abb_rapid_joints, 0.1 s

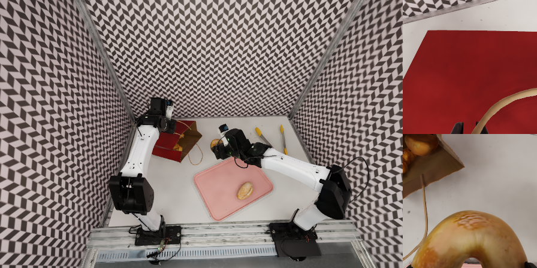R joints 46 94 75 -23 10 16, 348 11 202, 63 40 -66, 47 -88 -9, 77. L joints -6 94 95 -51 2 9, 438 259 263, 63 -9 -77, -23 -97 -8, 8. Camera -112 116 881, 62 -2 -78, -3 -100 0
T_ROB_R: MoveAbsJ [45.8,93.8,74.7,-22.5,9.5,15.6], vmax, fine, tool0;
T_ROB_R: g_MoveTo 76.8;
T_ROB_L: MoveAbsJ [-5.7,94.4,95.3,-51.1,1.7,9.0], vmax, fine, tool0;
T_ROB_L: g_MoveTo 7.9;

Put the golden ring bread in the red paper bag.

T_ROB_R: MoveAbsJ [46.3,100.8,82.5,-22.8,0.1,8.8], vmax, fine, tool0;
T_ROB_R: g_MoveTo 72.9;
T_ROB_L: g_MoveTo 7.4;
